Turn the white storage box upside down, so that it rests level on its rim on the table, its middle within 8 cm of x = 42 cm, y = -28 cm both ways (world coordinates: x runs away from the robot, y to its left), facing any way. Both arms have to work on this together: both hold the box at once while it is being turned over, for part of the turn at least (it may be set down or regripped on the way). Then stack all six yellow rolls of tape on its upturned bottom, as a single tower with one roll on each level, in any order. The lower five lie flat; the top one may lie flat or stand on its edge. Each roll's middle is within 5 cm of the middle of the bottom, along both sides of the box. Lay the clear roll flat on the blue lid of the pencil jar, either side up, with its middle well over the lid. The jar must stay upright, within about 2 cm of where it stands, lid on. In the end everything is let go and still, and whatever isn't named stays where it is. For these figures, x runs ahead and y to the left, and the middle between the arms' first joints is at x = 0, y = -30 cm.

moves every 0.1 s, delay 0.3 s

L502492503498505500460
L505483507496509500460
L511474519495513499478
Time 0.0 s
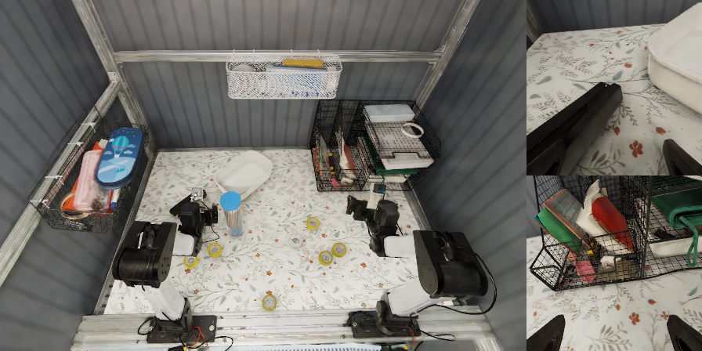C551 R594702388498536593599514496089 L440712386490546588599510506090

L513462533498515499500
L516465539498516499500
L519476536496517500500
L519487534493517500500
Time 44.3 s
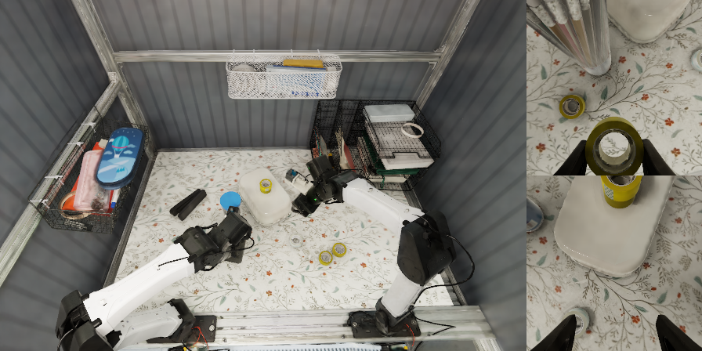C551 R535692376460587529559500581070 L480687335511588546598499479047

R522497480503490503500 L529484531
R521499479503490503500 L528485533503501500490
R521499478503490503500 L527487534502502500490
R521500479502490503500 L525489535502503500490
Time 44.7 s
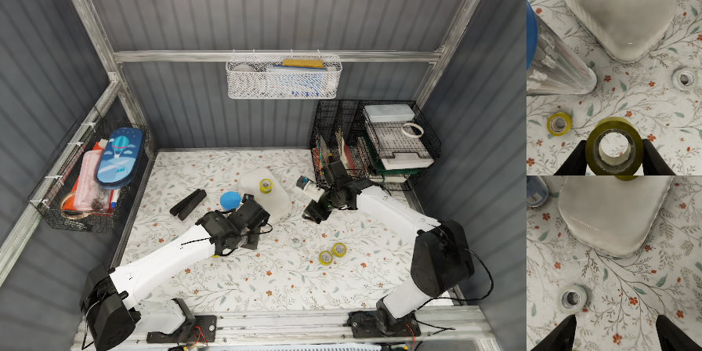C551 R544694370457586527553500585070 L490684344511588546598499479047

R521501478502490503500 L524491536502503500490
R521502477501489503500 L521493539
R520504474501489502500 L521495540501503500490
R520505474500489502500 L518497542501503500490
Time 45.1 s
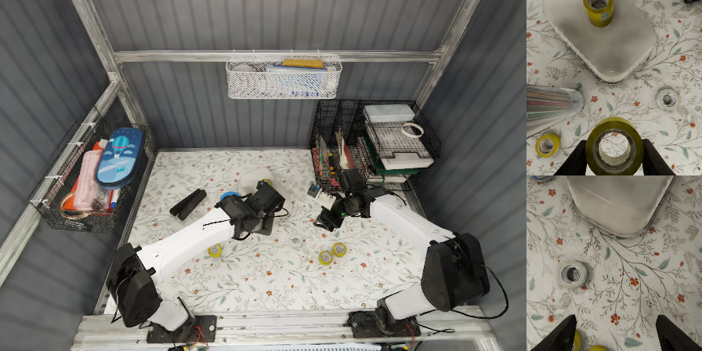C551 R552696365454585526548499588070 L500681354512588547597499477047

R520507472500489502500 L516498542500504501490
R520508472499489502500 L511500543500504501490
R519509471499489503500 L508502543500504501490
R518510472499488503500 L500507542500504501490
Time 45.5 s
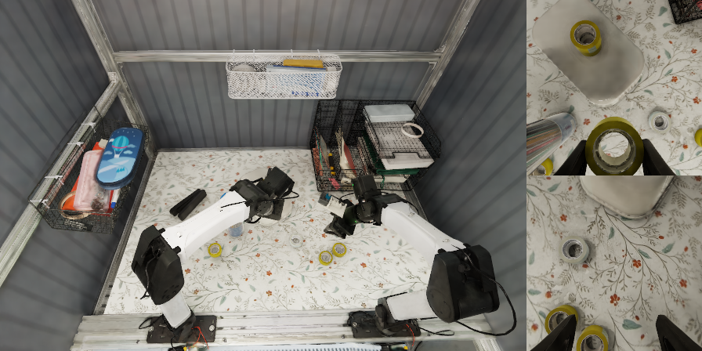C551 R561699360452584524541498591070 L507681367513587547597499475047

R516510472499489503500 L495510539500504501490
R509506477499490503500 L494508529500504501490
R505505479499491503500 L493506525500504501490
R503504481500492503500 L494504522501504500490
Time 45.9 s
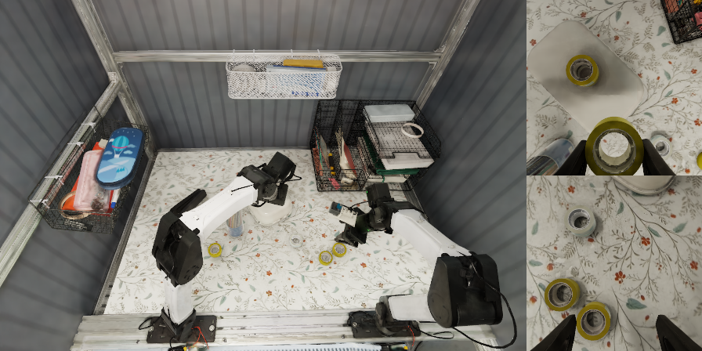C551 R568703355450584521536498593070 L509682378514587547596499474047

R504505482499493503500 L493504522501503500490
R501502485499494503500 L494504517
R499502487499495503500 L494504515
R497503487498496504500 L495503513501503499490
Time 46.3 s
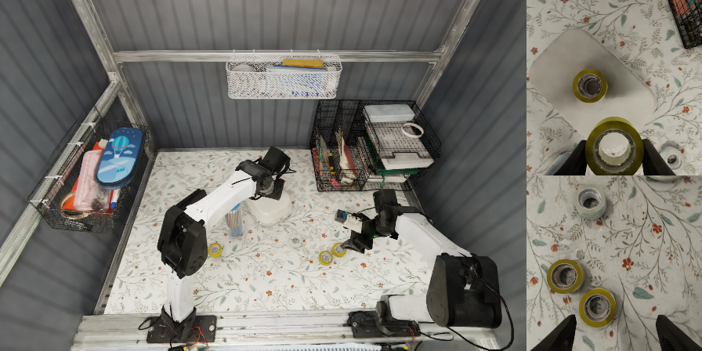C551 R572706350449584518528496596070 L506685385514588546596499472047

R497504487497496504500 L493503513
R498503489497497503500 L492504513
R497504490497497503500 L491506511
R497506489497497503500 L492509509
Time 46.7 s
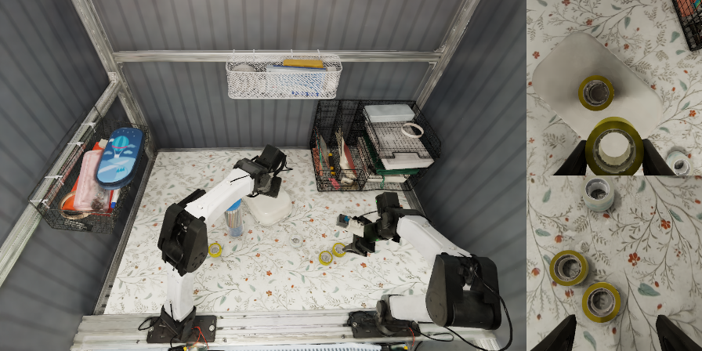C551 R573708349448584517525496597070 L504686388515587546595499470047

R498506489496498504500 L492510508
R498503490497498504500 L493510506
R497501492497499503500 L495510504
R495500492497499503500 L496509503
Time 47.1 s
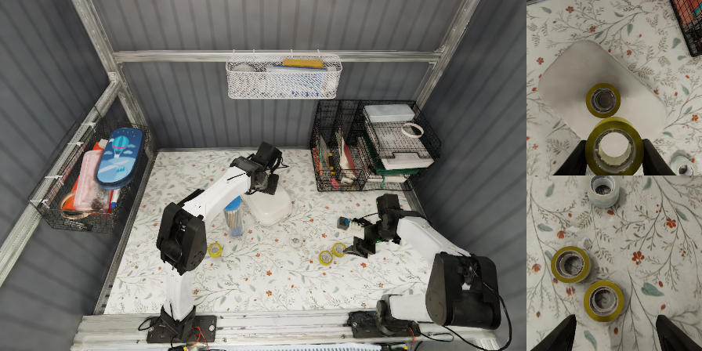C551 R573709348448584516522495597070 L503685390517587547595498470047

R495499492496499503500 L496510503
R496499492496499503500 L496510503
R496499492496500503500 L496510503
R496500492496500503500 L496509502
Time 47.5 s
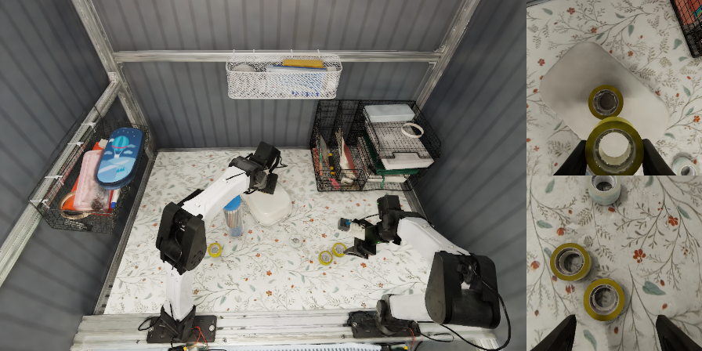C551 R574710348448583517522494597070 L502685391517586547595498470047

R497500493497500502500 L497506501
R498500495497500502500
R499500496
R499500498
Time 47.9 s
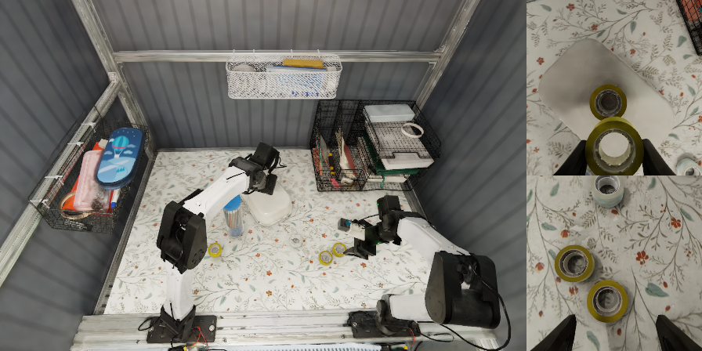C551 R573709347446583515521497598070 L501688391516587546595499469047

hold
hold
hold
R497510501 L502502510
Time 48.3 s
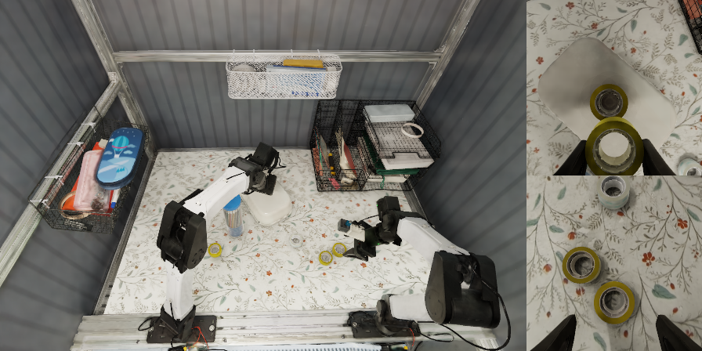C551 R572709346445582513521499598070 L501688391516587546595499469047

R493519501 L504505519
R493525502 L504509525
R493525505 L503510524
R496518509504501499500 L501508517
R498514510505501499500 L503504512
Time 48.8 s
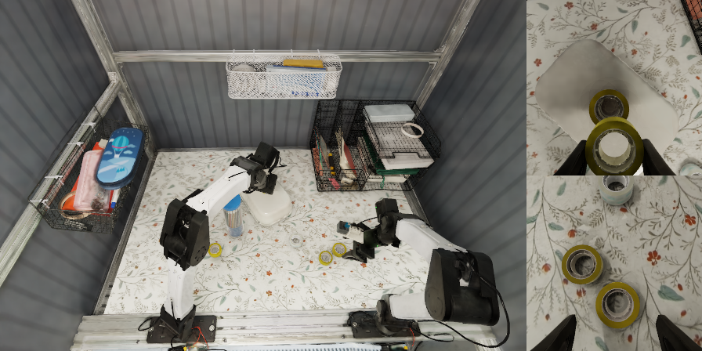C551 R571713344444582511521501598070 L502690394516588545595499469047

R500507509505501499500 L503500508
R500504508504501499500 L503499505
R500501506 L502499504
R500501505 L501499503
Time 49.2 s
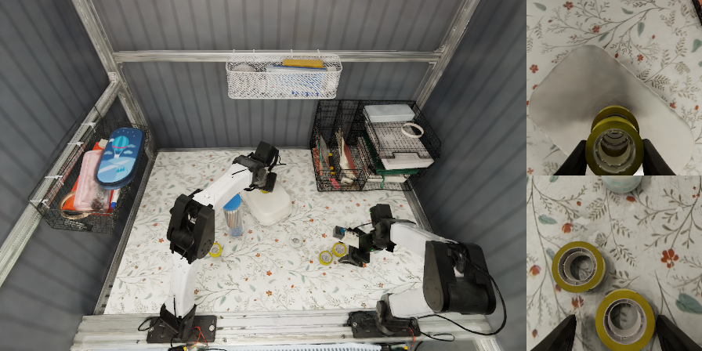C551 R570720344444582511521501598070 L502694399516588545595499469047

R500501504 L501499502
R500501503 L501499502
R500501502 L501499502
L501499502
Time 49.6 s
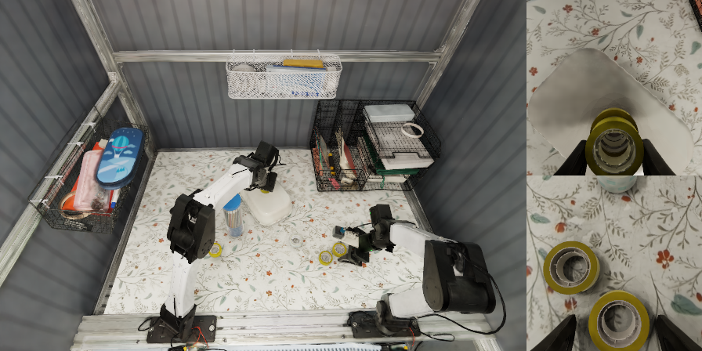C551 R570720345444582513521499598070 L502694399516587546595499469047

R501501500500500499460 L500499502500500500523
R501501500500500499460 L500499501500500500523
R501501500499500499460 L500499500500500500520
R501501500499500499460
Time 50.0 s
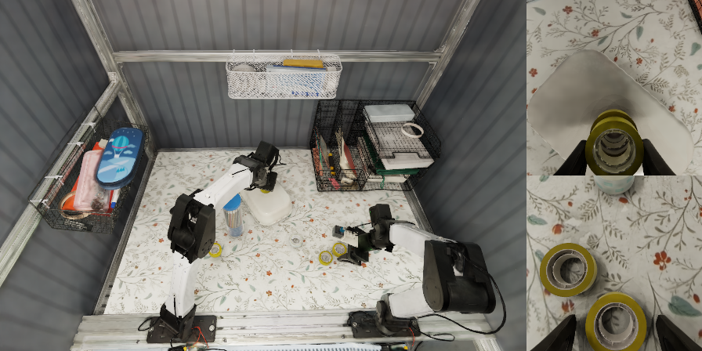C551 R570720346444582514522498598051 L502694400516587546595499469048

R501501500500500499460 L500498499
R501501500500500499460 L500498499
R501487500 L499485495
R501473500 L497471491
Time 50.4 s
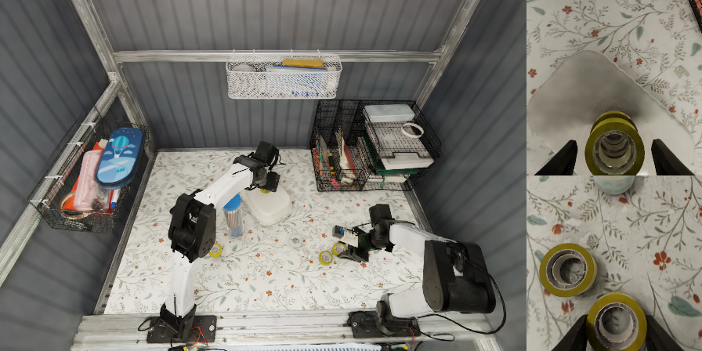C551 R570720346444582514522498598047 L502695400516587546595499469069

R499462502500502499490 L504467480501498500500
R495456507501504500490 L512468469501496500500
R489460508500505501490 L514471458501493500500
R485465509499506501490 L517473451502492500500
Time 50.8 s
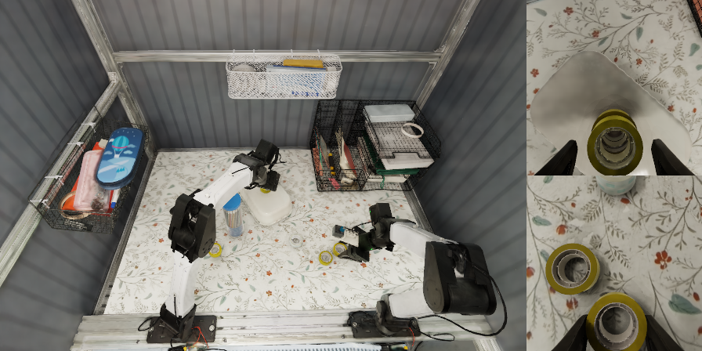C551 R570715346445583514522498598047 L502692400516587546595499469069

R482469513499507501490 L509478449501490500500
R481469517500508501490 L500482451501488500500
R479470521501509501490 L492485452502487501500
R479472523501510501490 L488487452502487501500
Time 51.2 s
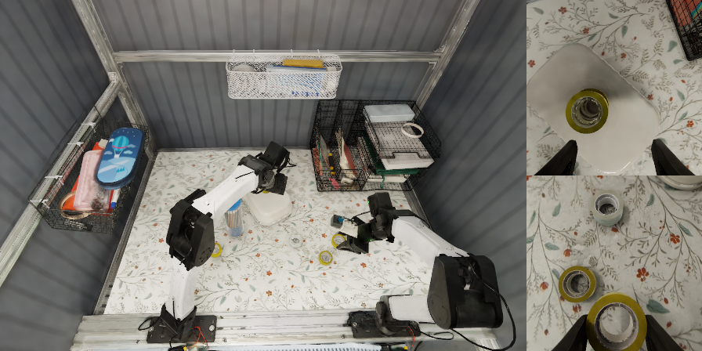C551 R565706349446583515524499597047 L510685388515587547596498472069

R478475524501510501490 L485489452502487501500
R477478526501510501490 L483490453503488500500
R476478529502510501490 L479493454503488500500
R476477531503510502490 L476495454503488501500
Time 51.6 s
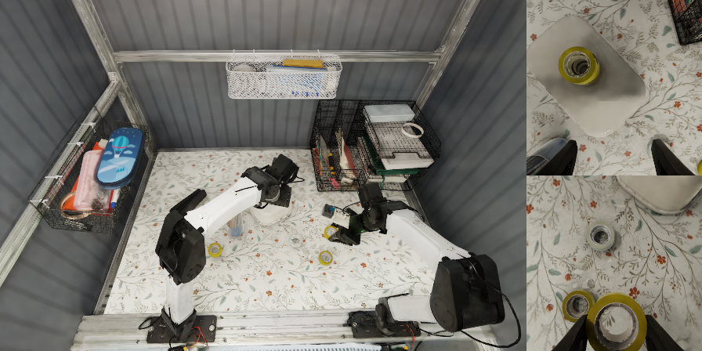C551 R559699353447583517529499596047 L510683375511587548598499480069

R476477532504510502490 L473497457503487501500
R475477532504510502490 L471499458503487501500
R474478532504509502490 L467502459503487501500
R473478533505509502490 L465504461503488501500
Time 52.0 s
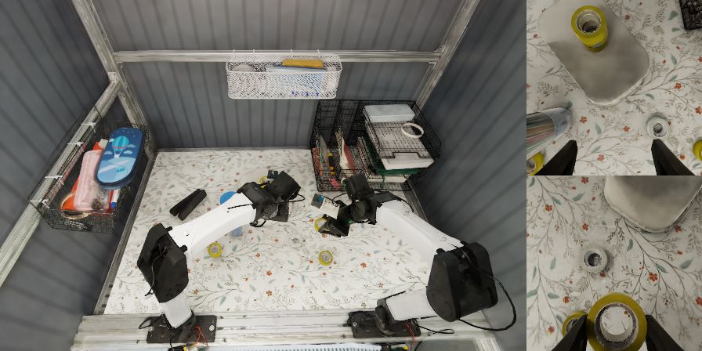C551 R550695359449584519537501593047 L506682360507587550599499489069

R474478533505509502490 L463505463503488501500
R473478533505509503490 L462507465503488501500
R473478533505509503490 L460509467503488502500
R473479534505509503490 L459512468503488502500
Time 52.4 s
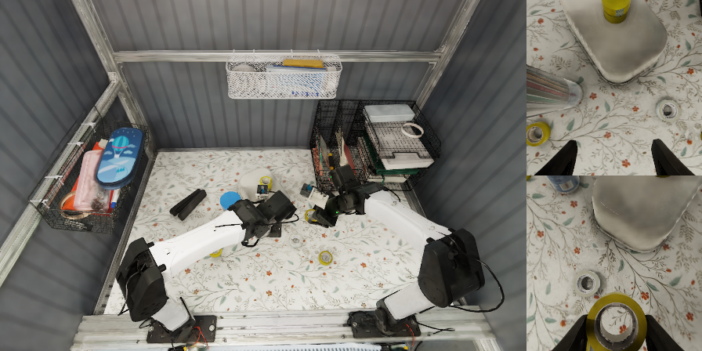C551 R542692365451584521542501591047 L499684349503586551600499497069

R473480533505509503490 L457514471503489503500
R473480533505509503490 L455515474503489503500
R473480533505508503490 L454517478503489503500
R472480533505508502490 L454519482503489503500
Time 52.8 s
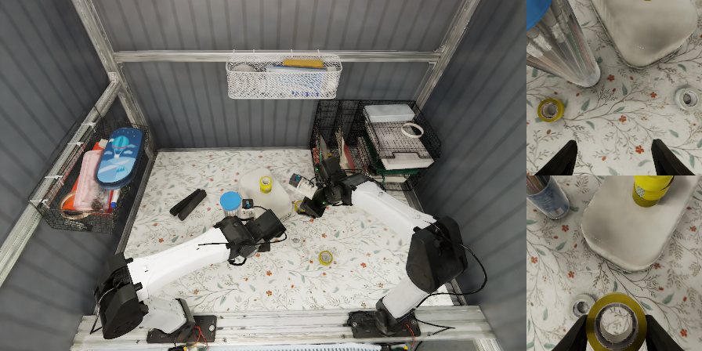C551 R533689374453584525548501587047 L489688338498586551600498507069

R473482532504508502490 L454522487503490503500
R474484530503508502490 L455523493503490503500
R475485530503508502490 L456524503504489502500
R477486528503508502490 L462523510505490502500
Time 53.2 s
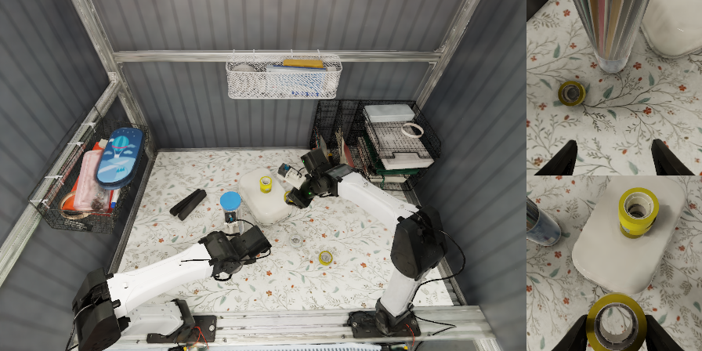C551 R523686382454584530554500584047 L477694331493586551599499515069

R484488522503506502490 L474517509505494502500
R487489519503506501490 L482513512504496502500
R489489518503506501490 L485511513505497501500
R488489519503505502490 L484512514504496501500
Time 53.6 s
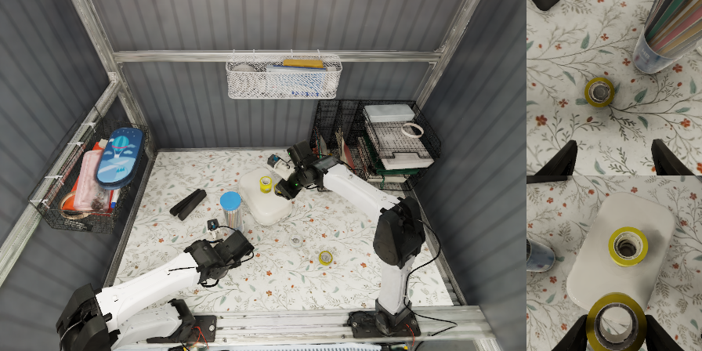C551 R516685388455583532558500581047 L466701332487585550597500526069

R491490514503504502490 L488511507502498502500
R493491513503504502490 L493508506
R494491513503503502490 L494508506501500502500
R492490515504503502490 L492510505501499502500
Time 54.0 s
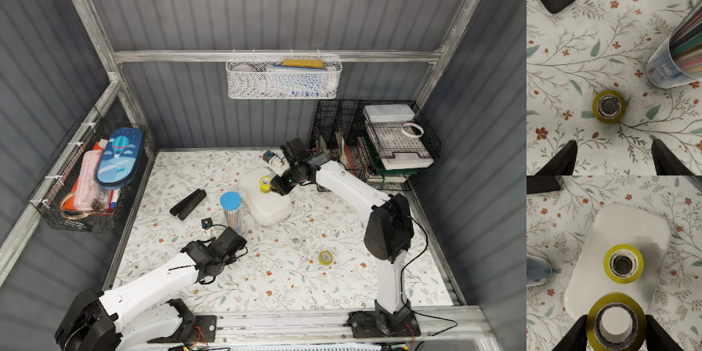C551 R512685392457584534562500579047 L461705337484584552595498531069

R493491515504503502490 L492511504500498502500
R493491514504502502490 L493511503
R493491513504502502490 L493510503500498502500
R493490513504502502490 L493510502
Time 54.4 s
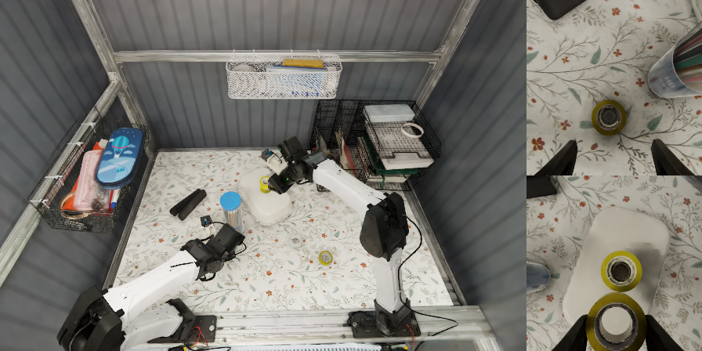C551 R511686394458584535564500577047 L461706339484583553595498532069

R494490511504502502490 L493508500
R496489509504501502490 L494507498
R497490508504501502490 L495506496
R497489508504501502490 L495506495
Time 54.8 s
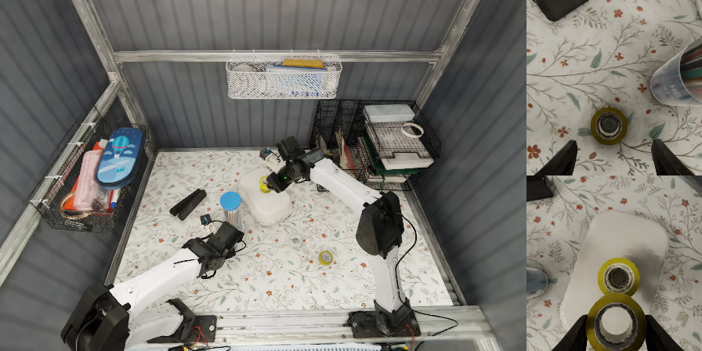C551 R510686396459584535565500576047 L460707341483583553594498533069

R497489508504501502490 L495507495
R497490508504501502490 L494507494
R498494506503500502490 L495505495
R498497504 L497502498
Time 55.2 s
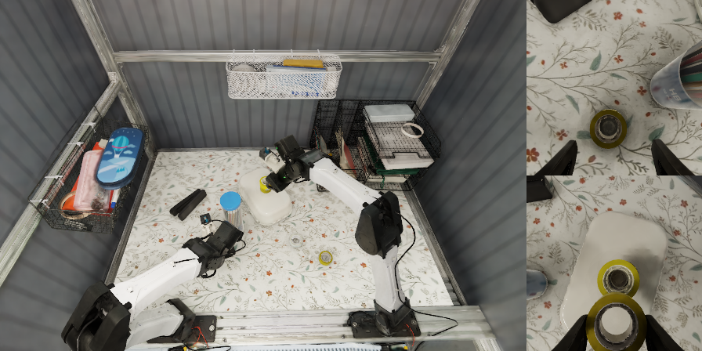C551 R510685396459584536565500576047 L460708342483583554594498533069

R499498503 L498499500
R499499502 L498498500
L498498500
L499498500
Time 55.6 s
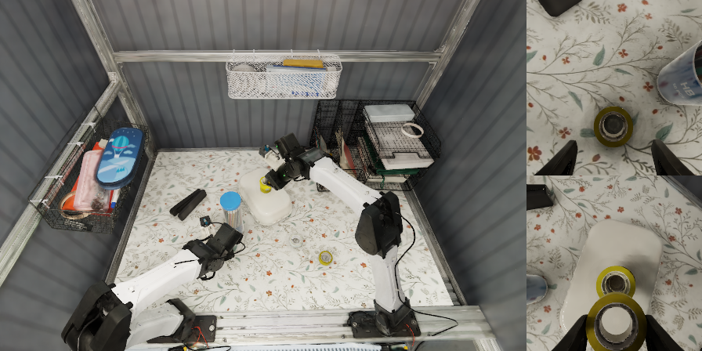C551 R509684397458582538566499575047 L459709341482583552594500533069

hold
hold
hold
R502501500
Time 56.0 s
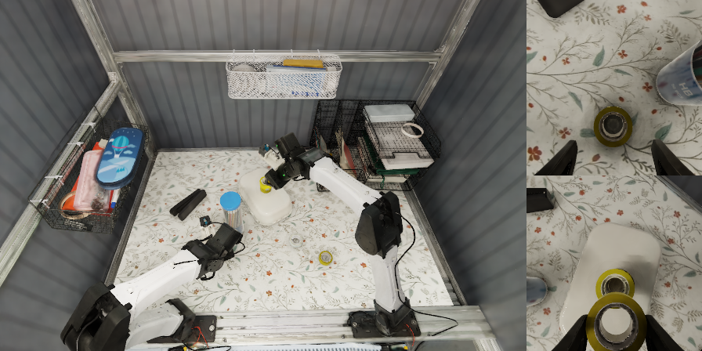C551 R509683398457582539566498575047 L459709341482583553594499533069

hold
hold
hold
hold
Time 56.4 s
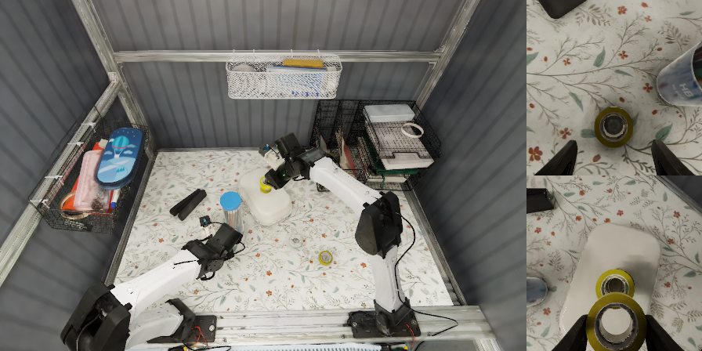C551 R509683398457582539566498575047 L459709341482583553594499533069

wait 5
R494504504 L499510504
R489507509 L498519507
R487511512 L498526508
R487513511 L500527509
R490510506 L504520509502501498500
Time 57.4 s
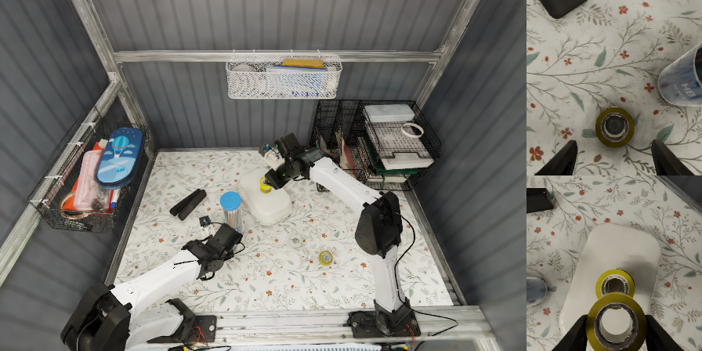C551 R508684399457582539566499575047 L458711341481583553594500534069

R491506504 L506515509503501497500
R492500503 L506509508503501497500
R493500502 L505505506502501497500
R494501501 L504502505
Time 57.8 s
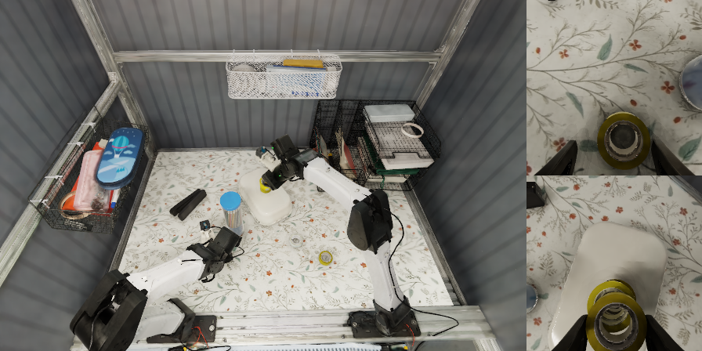C551 R506689401458583537566499575047 L457718341479583552594502535069

R494501500 L503503503
R494501500 L502503502
R495501500 L502503501
R497500500 L502504501
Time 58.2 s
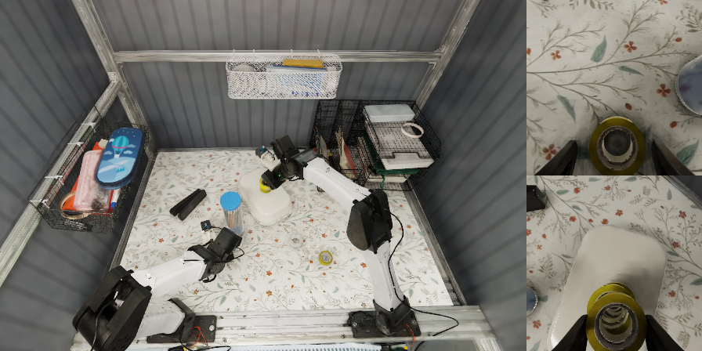C551 R506689402458582538566499576047 L458719343480582553594500535069

L502503500
R500500501500501500524 L501502500499501499460
R500500501500501500524 L501501500499500499460
R500500501500501500521 L500500500500500500460
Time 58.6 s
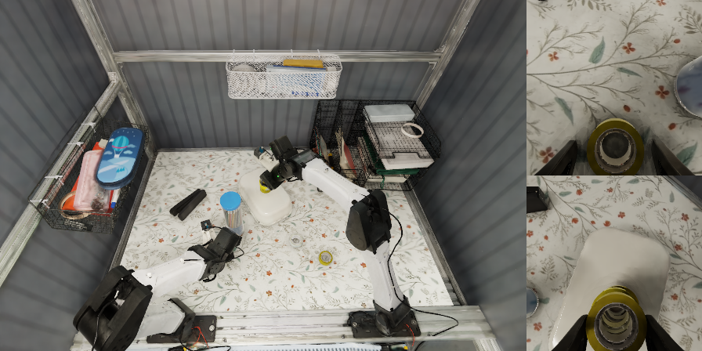C551 R505689402457582538565498576047 L458719343481582553594500534069

L500500499500500500460
R500496500 L500500499500500500460
R500496500 L500500499500500500460
R503483497 L500486499
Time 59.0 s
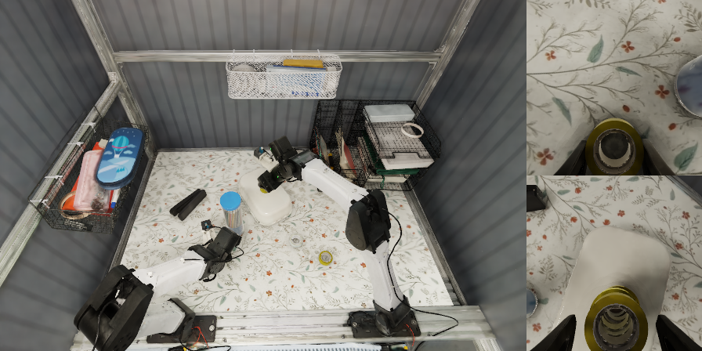C551 R505690402458582538566499575070 L458720343481583553594499534047

R506469494 L500472499
R516470488 L505463490500503500490
R527476481 L510458483501505499490
R535485473 L514462474499507501490
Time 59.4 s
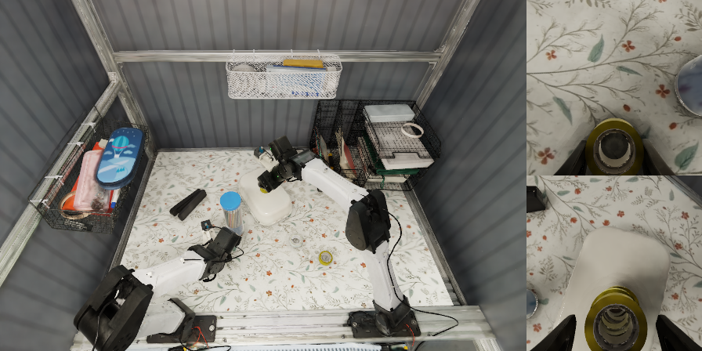C551 R504688402458582539566499575070 L457718342481583552594500534047

R536487471500501500500 L514466471498506502490
R534486475502502501500 L515465476498505503490
R531488476503502502500 L515463482499504503490
R529491475504502502500 L518462489501503503490
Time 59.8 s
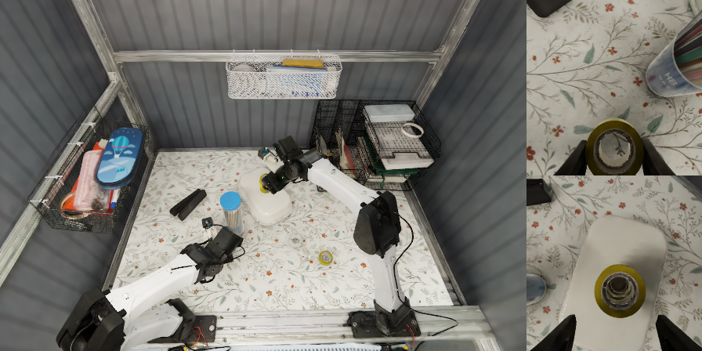C551 R512686394460584536566499575070 L464706337489583555597497525047

R529493474504503502500 L521463495501503503490
R528494475504503502500 L523468502501504504490
R527495475504504503500 L524469508501504504490
R527497476504504503500 L526471514502505503490
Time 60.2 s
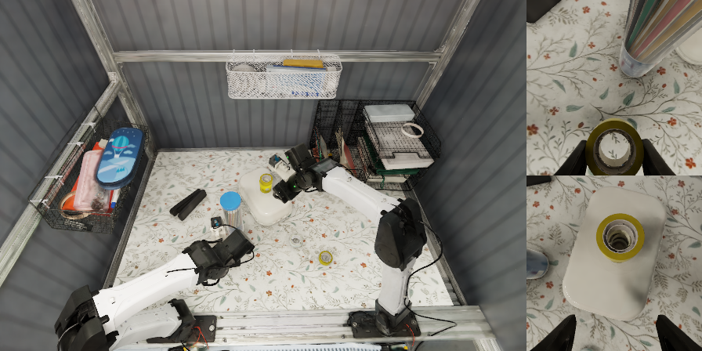C551 R520687385461584536567500574070 L473696333494584555599497516047

R527499475503504502500 L528471518503506502490
R527499475503505502500 L529474522503508502490
R526501474503505502500 L529476524502509502490
R527503473503505502500 L530478527502510502490
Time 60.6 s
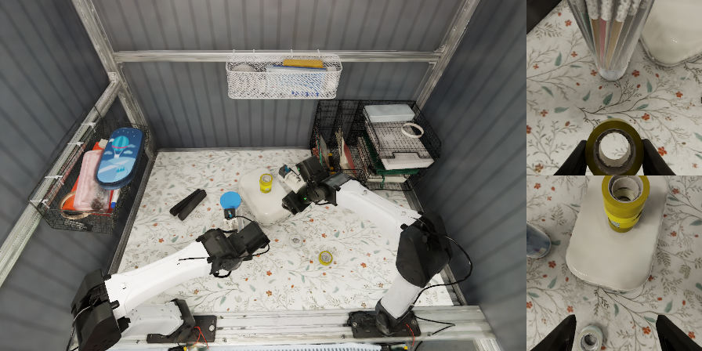C551 R528688375461584538569499572070 L482688337495584554599498512047

R526504473502505502500 L530479530502509501490
R525505473502504501500 L529480534502509500490
R525506473502504501500 L528481537502510499490
R525508472502504501500 L527482539502510499490
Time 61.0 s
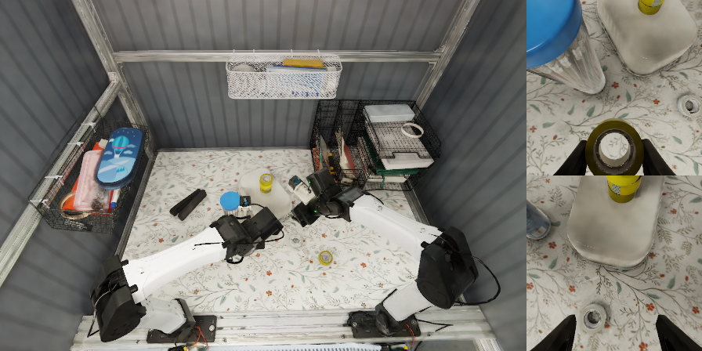C551 R535691366462583540571499570070 L491683344498583555600500503047

R525510471502505501500 L526484540502510499490
R524511472502505501500 L525485542502511499490
R524512472501505501500 L523487543503511499490
R523513472501504501500 L519488545503511499490
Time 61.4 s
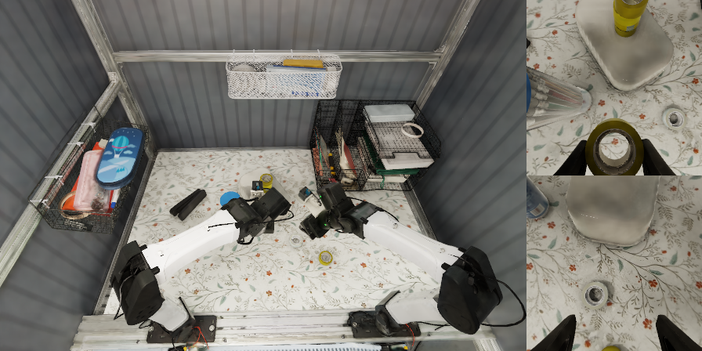C551 R542694357463583542574499568070 L498680356502584555600500496047

R522514471501504501500 L517488545503511498490
R522517471501504500500 L513490547503511498490
R520518473501504500500 L510491545503511498490
R516514481 L508492533503509498490
